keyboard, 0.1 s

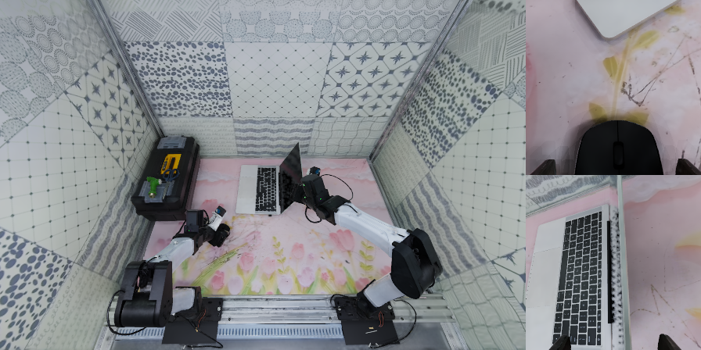R 152 739 506, -21 64 74, 92 38 -6, 59. L -182 873 397, 37 76 53, 82 0 -57, 77. Camera 907, 0 78 63, 100 0 0

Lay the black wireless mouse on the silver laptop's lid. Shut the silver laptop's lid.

L> x1
